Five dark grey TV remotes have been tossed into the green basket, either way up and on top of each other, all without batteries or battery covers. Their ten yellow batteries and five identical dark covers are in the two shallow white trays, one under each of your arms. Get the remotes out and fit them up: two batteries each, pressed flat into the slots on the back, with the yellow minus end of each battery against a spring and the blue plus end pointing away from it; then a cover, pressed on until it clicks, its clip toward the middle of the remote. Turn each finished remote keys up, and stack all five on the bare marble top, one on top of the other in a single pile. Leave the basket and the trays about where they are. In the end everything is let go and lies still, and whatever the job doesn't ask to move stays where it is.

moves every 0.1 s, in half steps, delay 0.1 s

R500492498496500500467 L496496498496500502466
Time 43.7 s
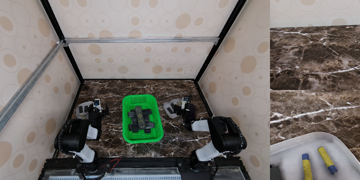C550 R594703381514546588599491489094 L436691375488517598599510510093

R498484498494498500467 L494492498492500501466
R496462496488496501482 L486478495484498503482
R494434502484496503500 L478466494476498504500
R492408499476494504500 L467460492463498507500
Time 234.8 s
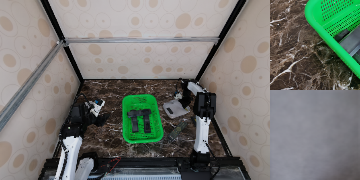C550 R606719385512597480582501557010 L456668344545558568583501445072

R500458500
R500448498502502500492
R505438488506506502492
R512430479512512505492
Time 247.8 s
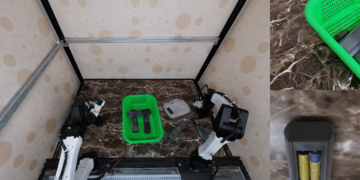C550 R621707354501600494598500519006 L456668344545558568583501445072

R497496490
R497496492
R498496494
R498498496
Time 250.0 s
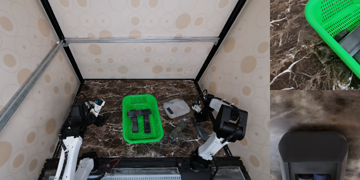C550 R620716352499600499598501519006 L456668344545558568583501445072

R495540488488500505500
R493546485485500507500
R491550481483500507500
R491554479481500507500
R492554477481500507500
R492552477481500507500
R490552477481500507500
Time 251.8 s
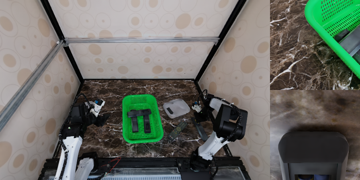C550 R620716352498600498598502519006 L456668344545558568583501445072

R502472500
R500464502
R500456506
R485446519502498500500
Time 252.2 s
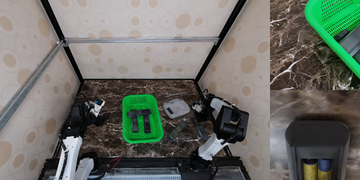C550 R620712351498600497598502519006 L456668344545558568583501445072

R470440528502494498500
R445450536502492498535
R427462543502490500535
R429472539502492500518
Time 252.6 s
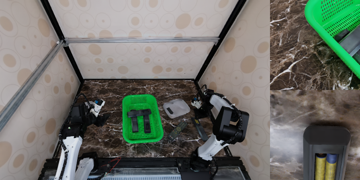C550 R613705356499600499597501525040 L456668344545558568583501445072

R431478541502496500500
R429484545502496500500
R422488550502496500500
R443498540
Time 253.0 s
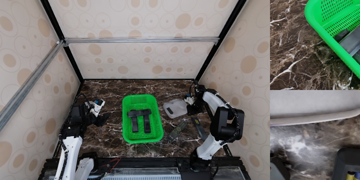C550 R602701362499600503595500531041 L456668344545558568583501445072

R445502538498498500500
R439502540498498500500
R426498551500494500500
R439500542
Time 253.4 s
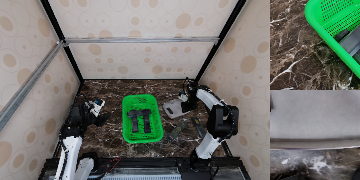C550 R592700367499600503593500536041 L456668344545558568583501445072

R445504538500498500500
R451508533498498498500
R449508536498498498500
R449510534500496498500
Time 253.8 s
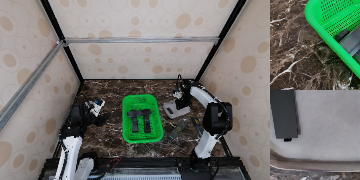C550 R584699372498600504592500539041 L456668344545558568583501445072

R466510524
R476512520
R478514522498502498500
R476516524500500498500
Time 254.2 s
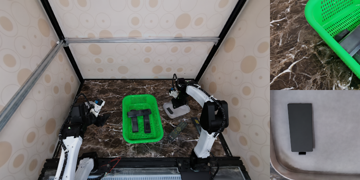C550 R580700374498600505591500541041 L456668344545558568583501445072

R474518522
R476518520
R480516523
R484520521500500498500
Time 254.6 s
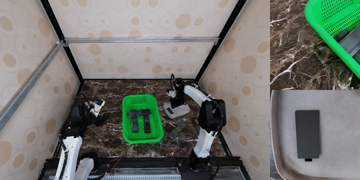C550 R577701375498600503591500542041 L456668344545558568583501445072

R489522519
R491522519
R491518519
R491518517
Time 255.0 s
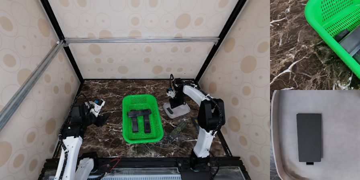C550 R577702375498600503591500542041 L456668344545558568583501445072

R491516517
R491516517
R491516515
R493512516
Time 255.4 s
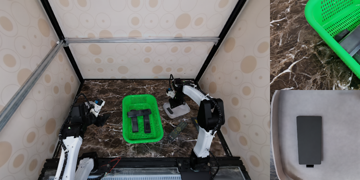C550 R576703376498600502591501542041 L456668344545558568583501445072

R495502512
R499496510
R502496504
hold
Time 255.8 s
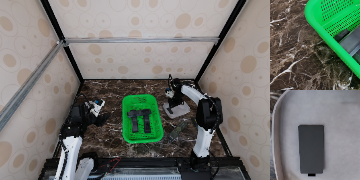C550 R575704377498600504591500542041 L456668344545558568583501445072

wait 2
R500512500
R498526500
R498548502
R498566498
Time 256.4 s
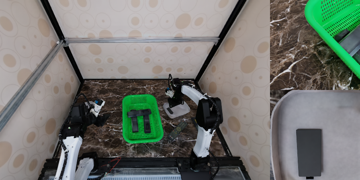C550 R575705379498600506591499542041 L456668344545558568583501445072

R498572494492498499500
R498564494492498499500
R498550496
R498542494
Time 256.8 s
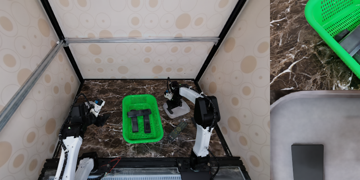C550 R575714379499600503591500542041 L456668344545558568583501445072

R499538490494498500500
R499532490494498500500
R499532488492498499500
R501532486492500499500
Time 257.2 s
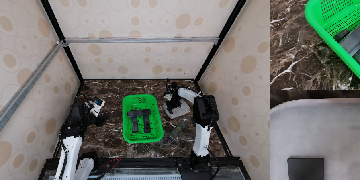C550 R575717380499600503591500542041 L456668344545558568583501445072

R501532486492500499500
R501530486492500499500
R501526484492498499500
R501522484492498499500
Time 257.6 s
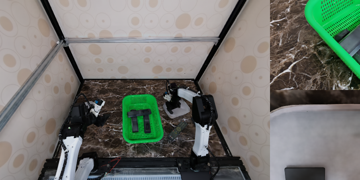C550 R575719380499600502591500542041 L456668344545558568583501445072

R501518484494498500500
R501516484494500500500
R501514484494498500500
R501514484494498500500
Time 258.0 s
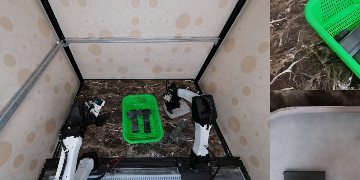C550 R575720380499600502591500542041 L456668344545558568583501445072

R501514486494500500500
R501510490
R500506494
R500504494
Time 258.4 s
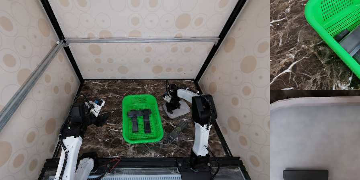C550 R575721379499600500591501542041 L456668344545558568583501445072

R500504494
R500504496
R500504496
R500504496
R500504496
R500504498
R500504498498500500481
R500504496498500500481
R500504496498500500490
R500504496498500500495
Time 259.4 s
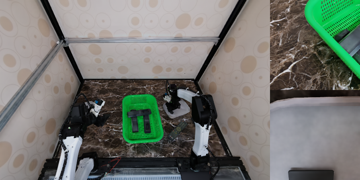C550 R575721379499600500591500542027 L456668344545558568583501445072

R500504496498500500495
R500504498498500500495
R500504498498500500505
R500504498
R500504498
R500504498
R500504498
R500504498
R500504498
R500502498
R500490498
R500480498
R500474498
R500470498
R498454500
R498440504
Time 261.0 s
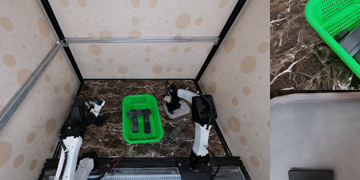C550 R575720377500600497591501542027 L456668344545558568583501445072

R503424508506500500500
R509410509510502503500
R530408498514504503500
R551404490518508503500
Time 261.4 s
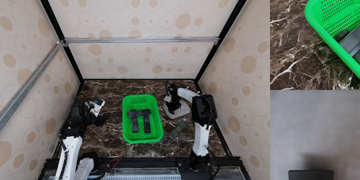C550 R576717375501600493591502542027 L456668344545558568583501445072

R571412483520512503500
R584430472518512503500
R580446472516512503500
R578454476518510503500
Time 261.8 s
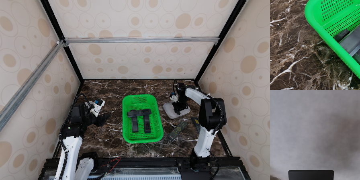C550 R588711368500600495594502534028 L456668344545558568583501445072

R575452483522508504500
R579452486526508502500
R554452498524504502500
R554454500524504500500
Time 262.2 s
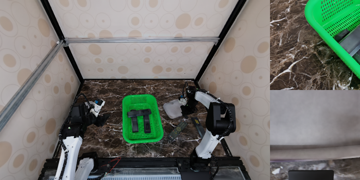C550 R600709361499600497596502527028 L456668344545558568583501445072

R560456496524504500500
R571458485524506500500
R559456494522506498500
R552460500522504498500
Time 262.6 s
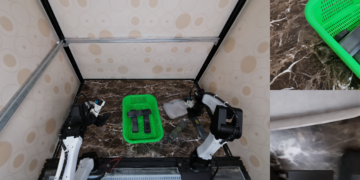C550 R610709356498600500598502522028 L456668344545558568583501445072

R546468503522502498500
R546472497520502497500
R548470500520504495500
R537470509520502495500
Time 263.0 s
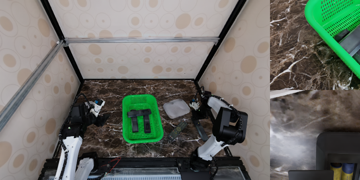C550 R615710352498600501598502520027 L456668344545558568583501445072

R531472514520500495500
R527474516520500495500
R525474516520500495500
R521472516520500495500
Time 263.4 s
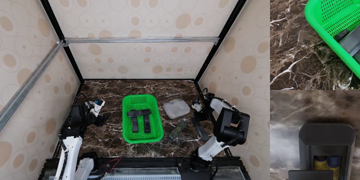C550 R618712351498600502598501519027 L456668344545558568583501445072

R519474519520500495500
R516476521518500495500
R514474523518500495500
R512470523518500495500
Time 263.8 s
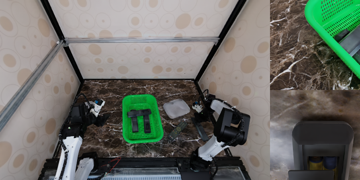C550 R619713351498600504598501519027 L456668344545558568583501445072

R512468521516500495500
R513468519516500495500
R512466521516500495500
R513466519516500497500
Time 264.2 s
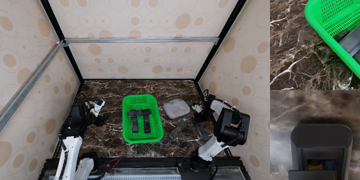C550 R619713351499600505598500520027 L456668344545558568583501445072

R511468517514500497500
R507476515510500497500
R503486512506500498500
R501492510
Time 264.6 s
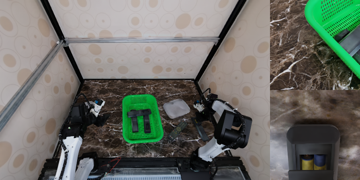C550 R620710352500600510598498519027 L456668344545558568583501445072

R501494510
R501496508
R500498504
hold
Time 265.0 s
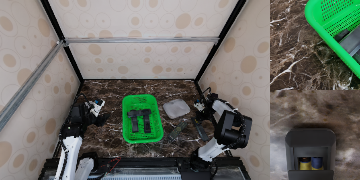C550 R620709353500599511598498519027 L456668344545558568583501445072

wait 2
R500510500498502502500
R500518500496502502500
R500520500
R500524498494502502500
R500528496492502503500
R498530496490502503500
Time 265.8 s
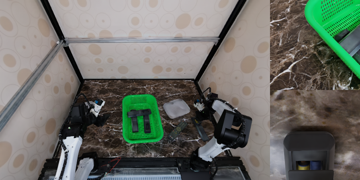C550 R621710354500599511598498519027 L456668344545558568583501445072

R498530496490502503500
R500528498492502503500
R502526498494502502500
R500524498494502502500
